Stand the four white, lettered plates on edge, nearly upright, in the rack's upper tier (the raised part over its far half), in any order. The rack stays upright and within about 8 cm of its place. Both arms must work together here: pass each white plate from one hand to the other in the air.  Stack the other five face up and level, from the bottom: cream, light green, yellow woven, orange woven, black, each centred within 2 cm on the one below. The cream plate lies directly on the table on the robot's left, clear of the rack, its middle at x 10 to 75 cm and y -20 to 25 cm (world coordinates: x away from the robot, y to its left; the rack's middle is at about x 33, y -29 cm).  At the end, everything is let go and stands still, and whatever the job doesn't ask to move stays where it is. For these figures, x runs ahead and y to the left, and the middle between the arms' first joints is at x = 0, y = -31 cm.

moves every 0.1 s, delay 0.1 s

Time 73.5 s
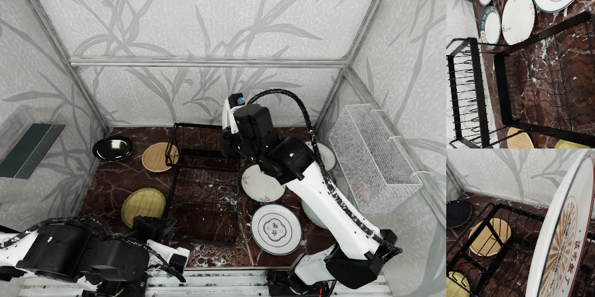C551 R503623360462549578592514537004 L466642302553563558478575438033

R496499508497500508496 L492493504512503506500
R495500508498500507496 L492493503512503506500
R496501510497501507496 L492494502512504506500
R496502511497501507496 L491495502512504507500
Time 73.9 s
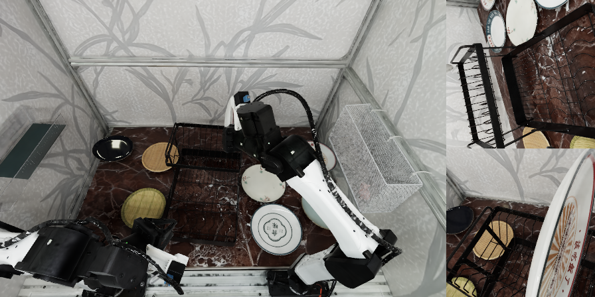C551 R504623362461550578592521532004 L466641301553560560470579446033

R495503510497501506496 L491495503511503506500
R495501507499499505496 L491496504508501504500
R494499504500498503496 L492496505506499503500
R494499503501497502496 L492497506505499502500
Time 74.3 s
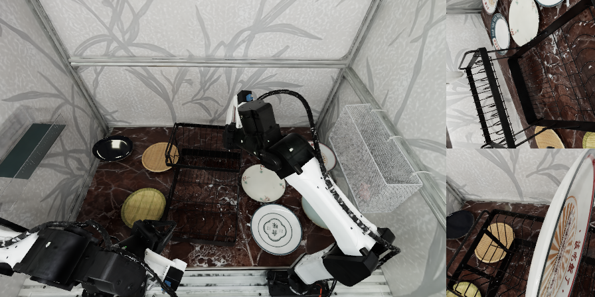C551 R504624364462550578592527528004 L466640300553559561464581453033

R494500503501497501496 L492497505504498501500
R494500503 L493497505504498501500
R495500502 L494497504503498500500
R497501502 L495498503
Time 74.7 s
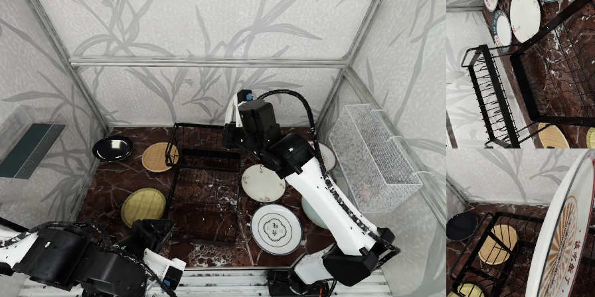C551 R503623364460549577591528529004 L465640301552558563463582455033

R498502502 L497498502
R499503501
R499502500
hold
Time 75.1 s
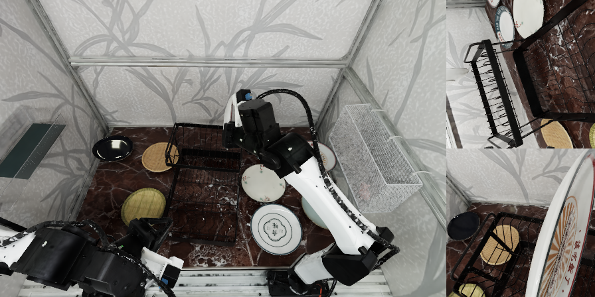C551 R503624364459549577591528530004 L464639302552557564464582456033

hold
hold
hold
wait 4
R503507501
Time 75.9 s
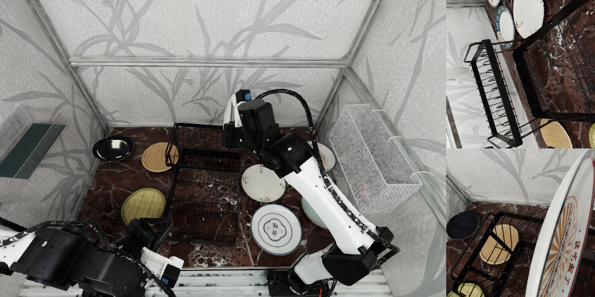C551 R503624364459549577591528531004 L464639302552557564464582456033

R506515502500501498496
R506520502
R508514500502501498496
R508504499504501501496
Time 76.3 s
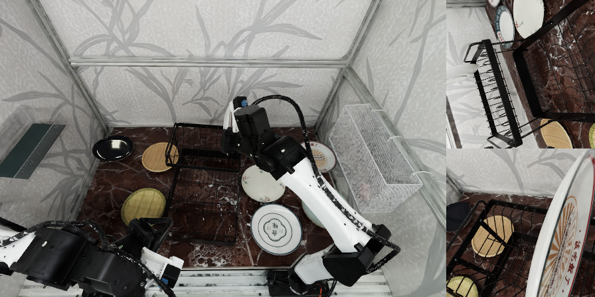C551 R503633365461554575592525530004 L464639302552557564464582456033

R507498499506500502496
R506498499505501503496
R505500500505501503496
R504502500504501503496
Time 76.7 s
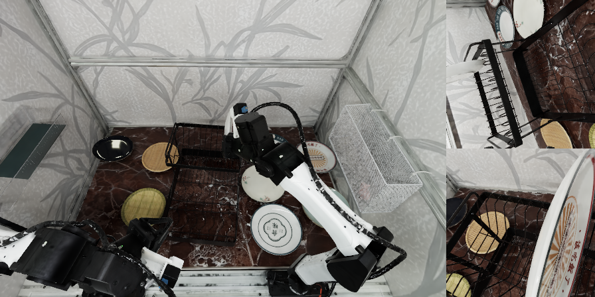C551 R503637365462554575592524530004 L464639302552557564464582456033

R505503499504501503496
R505502499504501503496
R506500499504501503496
R506498500504501503496
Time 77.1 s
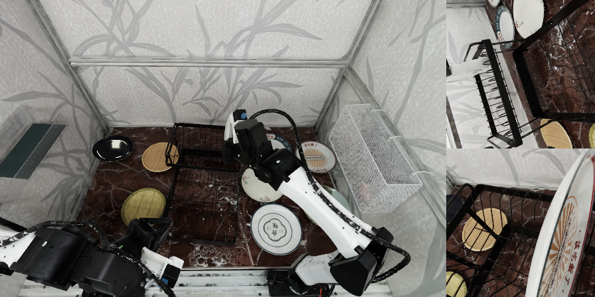C551 R504643365462554575592524530004 L464639302552557564464582456033

R505495500504501503496
R505495499504500503496
R505495499504500503496
R505496498503500502496
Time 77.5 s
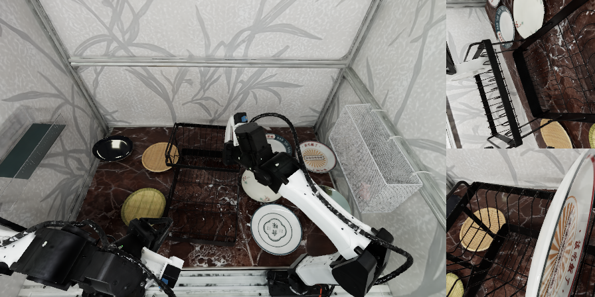C551 R504645365462553576592524530004 L464639302552557564464582456033

R504497498503500502496
R504497498503500502496
R504496498502500502496
R504496498
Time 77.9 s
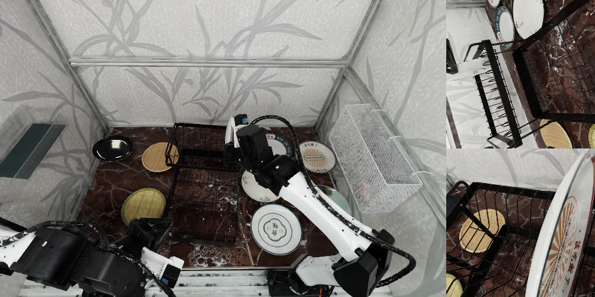C551 R504646365461551577592524530004 L464639302552557564464582456033

R504496498501500501520
R504496498501500501520
R504497498501500501516
R504501497
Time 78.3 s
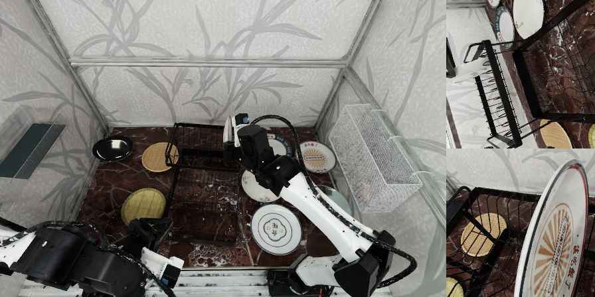C551 R505644366461549578592525531023 L464639302552557564465582456033

R502505497
R501507498
R501507498
R501507498
R501506499
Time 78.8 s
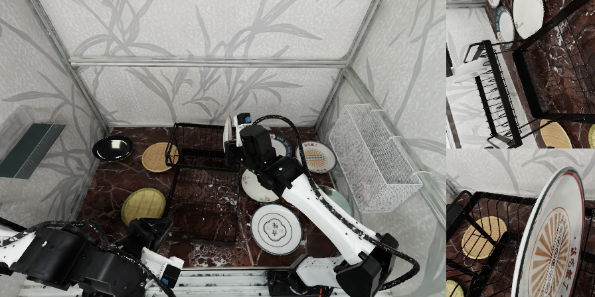C551 R505644366461548578592525531023 L464639302552557564465582456033

R501504499
R500502499
hold
R504496492
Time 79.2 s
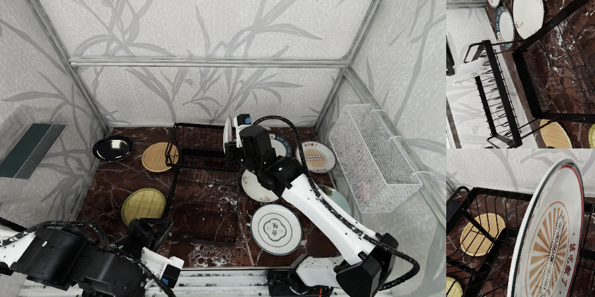C551 R506645365461549578592525530023 L464639302552557564465582456033

R509491483
R516484473500502501500
R521479466500503503500
R517485474500503503500
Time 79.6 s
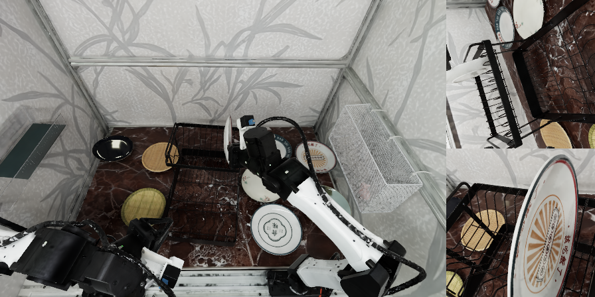C551 R509642361461550578592525530023 L464639302552557564465582456033

R523496480499509506500
R530506485497515509500
R537515490496520512500
R540512497498523515500
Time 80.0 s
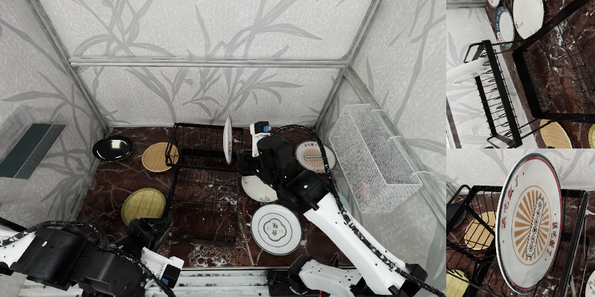C551 R516640353463548580592531524023 L464639302552557564465582456033

R539515506499524517500
R536516513500525518500
R532517518502525519500
R530516520503525520500
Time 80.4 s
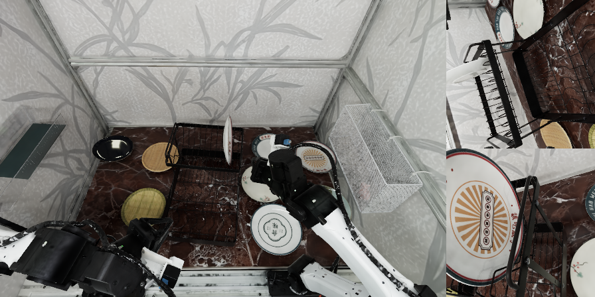C551 R528649352475549584591542502023 L464639302552557564465582456033

R530515522504525520500
R530514522505525520500
R530514522506525520500
R530515522506525520500
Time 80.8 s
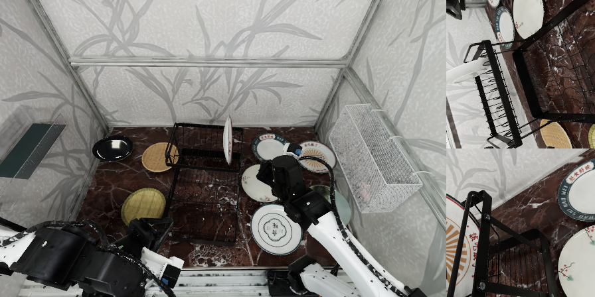C551 R536659358489548587581555480023 L464639302552557564465582456033

R530515522507525520500
R530517523507525519500
R521509518506519514500
R522509517506519514505
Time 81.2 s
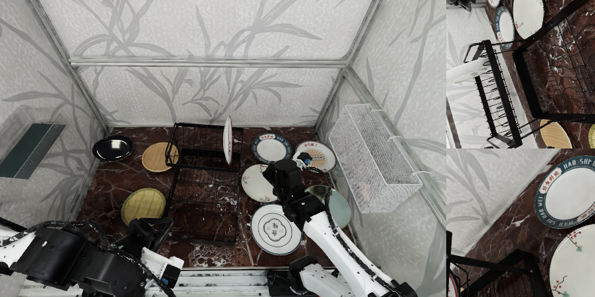C551 R545668363501548588565566463023 L464639302552557564465582456033

R524511517507520515505
R521510514506517512500
R523516514505518513500
R525515516506519514500
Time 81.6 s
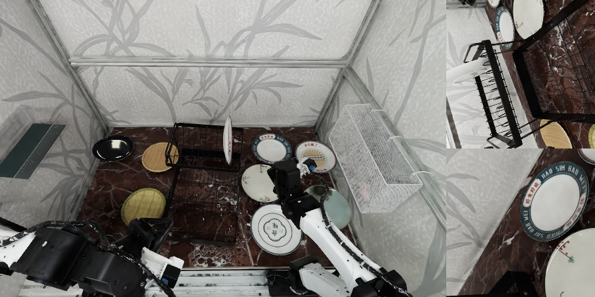C551 R551674367510548587551573454027 L464639302552557564465582456033

R522511514505517511500
R524516513505518512500
R525516514506519513500
R523514512505517511500
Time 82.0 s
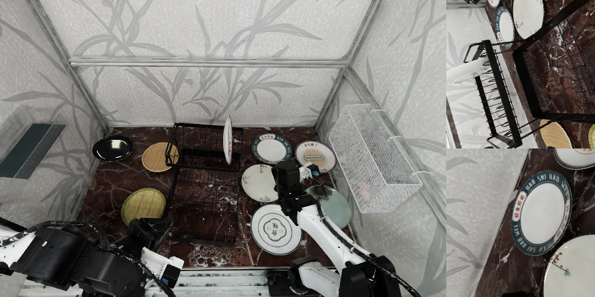C551 R557681371518549585535578448027 L464639302552557564465582456033

R524518511505518512500
R526517512506519513500
R524515510505517510500
R526518511505518511500
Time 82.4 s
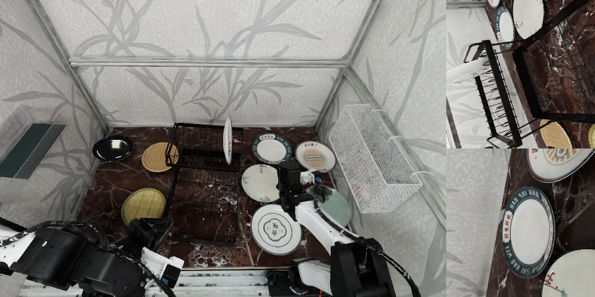C551 R564688374526551582517581444027 L464639302552557564465582456033

R527518511506519512500
R525515510505517510500
R527518509504518510500
R530518511505518511500
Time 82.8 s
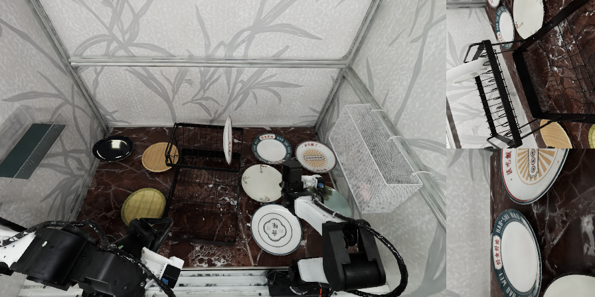C551 R572695377533554577500582443027 L464639302552557564465582456033

R528515510505517509500
R531511513505517510500
R530504516506515510500
R534503519506515510500
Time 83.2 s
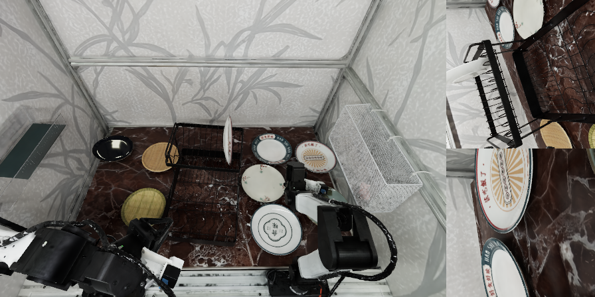C551 R581703378540558571483580443027 L464639302552557564465582456033

R522501516505510507500
R515501516505506505500
R512501516504504504500
R514501518504504503500
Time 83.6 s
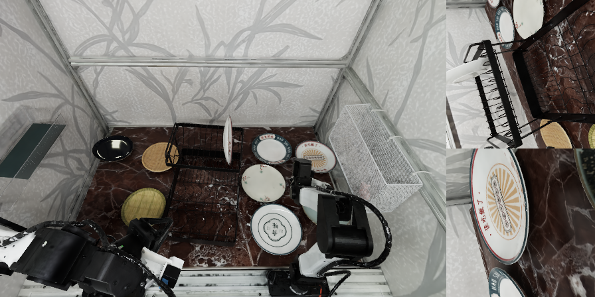C551 R589705381543560567471580447027 L464639302552557564465582456033

R513500517503503503500
R509499515503502502500
R508498514503502502500
R508499513503502501500
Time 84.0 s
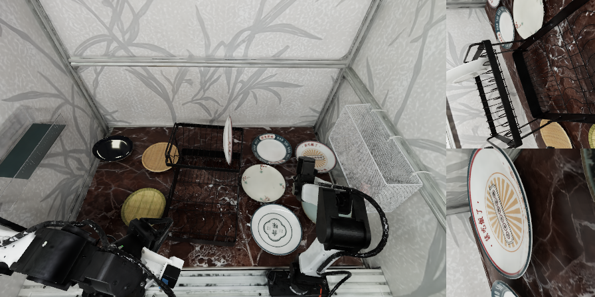C551 R593707384543561566468579448027 L464639302552557564465582456033

R508500513503502501500
R509500513503502501500
R507499512503502501500
R505497511503502501500
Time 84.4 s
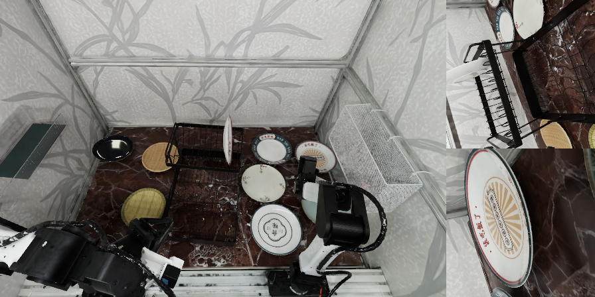C551 R595708385543562565466579448027 L464639302552557564465582456033

R503495509503501500500
R502496508
R502496508
R502496508
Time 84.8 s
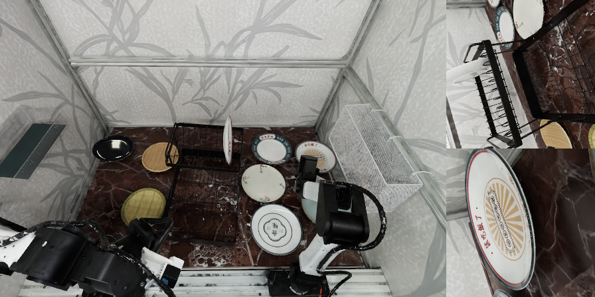C551 R595708386543562566465579449027 L464639302552557564465582456033

R502497507
R502498504
hold
hold
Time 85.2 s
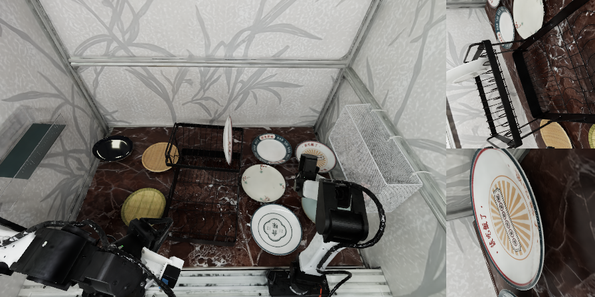C551 R595707388544560567465580451027 L464639302552557564465582456033

hold
hold
R505512505
R509525511
R511534515
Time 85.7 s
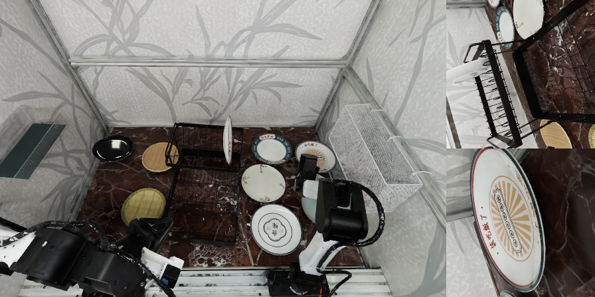C551 R596709389544560567465580451027 L464639302552557564465582456033

R510532515
R506519515
R504505515504498499500
R503497514503498499500
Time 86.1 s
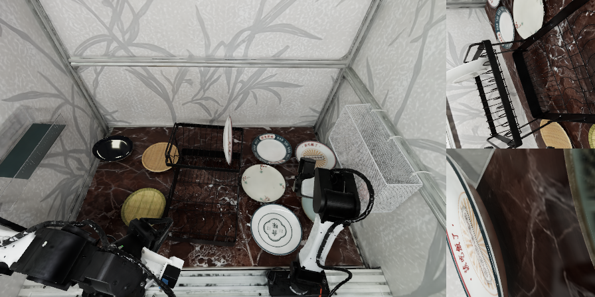C551 R600721392545562564463579450027 L464639302552557564465582456033

R505497513
R506499512
R504503508499497499500
R502506505497497500500
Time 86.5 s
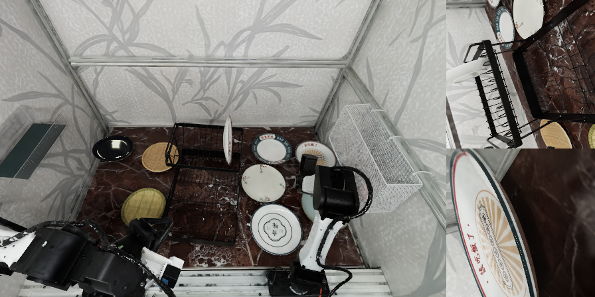C551 R603718397546558567464581454027 L464639302552557564465582456033

R501507504497497500500
R501505507497497500500
R500505504497497500500
R498507500497497500495
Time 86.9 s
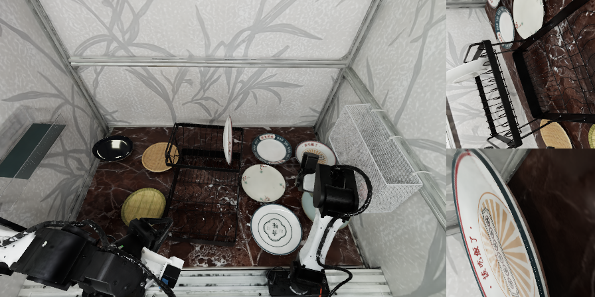C551 R604719399546558567464581454027 L464639302552557564465582456033

R497507498497497500495
R496509497497497500481
R496510496497498500484
R496509497497498500485
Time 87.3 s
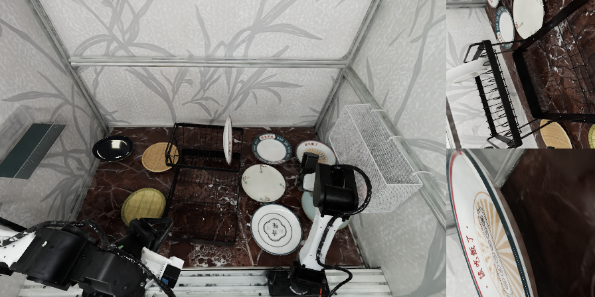C551 R604720400545559567464581453011 L464639302552557564465582456033

R496506497498498499494
R497504497498498499495
R497504497
R497504497
